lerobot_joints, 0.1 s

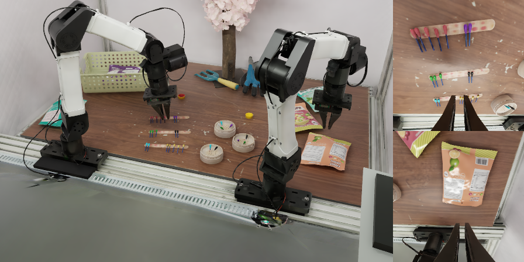R joints -29 79 65 -74 -1 -30, 204 -415 139, 4 1 -100, 1 -100 -1, 11. L joints -44 93 61 -51 4 -59, 209 87 72, 4 -13 -99, 26 -96 14, 14. Camera -916 -390 828, 79 26 -56, 31 -95 0
{"right_j1.pos": -29.2, "right_j2.pos": 78.5, "right_j3.pos": 64.5, "right_j4.pos": -73.8, "right_j5.pos": -1.3, "right_j6.pos": -29.9, "right_grip.pos": 12, "left_j1.pos": -44.4, "left_j2.pos": 92.5, "left_j3.pos": 60.8, "left_j4.pos": -51.0, "left_j5.pos": 3.8, "left_j6.pos": -59.4, "left_grip.pos": 15}

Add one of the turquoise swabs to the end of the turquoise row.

{"right_j1.pos": -29.2, "right_j2.pos": 78.5, "right_j3.pos": 64.5, "right_j4.pos": -73.8, "right_j5.pos": -1.3, "right_j6.pos": -29.9, "right_grip.pos": 12, "left_j1.pos": -58.1, "left_j2.pos": 98.9, "left_j3.pos": 71.9, "left_j4.pos": -53.8, "left_j5.pos": -0.9, "left_j6.pos": -69.0, "left_grip.pos": 16}
